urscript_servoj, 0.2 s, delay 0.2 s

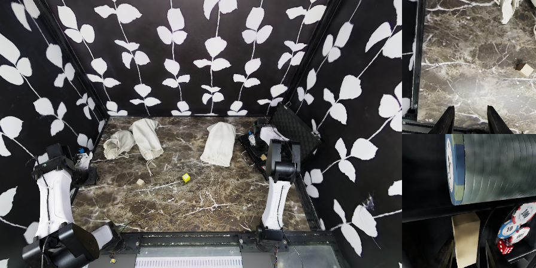R joints -4 125 92 -50 17 -31, 429 -396 26, 9 -31 -95, 39 -86 32, 37. L joints 31 65 61 -67 8 22, 212 406 173, 32 4 -95, 14 -99 0, 40. Camera -120 -39 877, 63 -1 -77, -1 -100 1
servoj([-0.0761, 2.1736, 1.5982, -0.8685, 0.3000, -0.5431]) # right
rq_move(150) # right
servoj([0.5340, 1.1413, 1.0662, -1.1733, 0.1354, 0.3754]) # left
rq_move(143) # left

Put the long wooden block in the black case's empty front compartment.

servoj([-0.0651, 2.1373, 1.6135, -0.8948, 0.3100, -0.5187]) # right
rq_move(149) # right
rq_move(141) # left
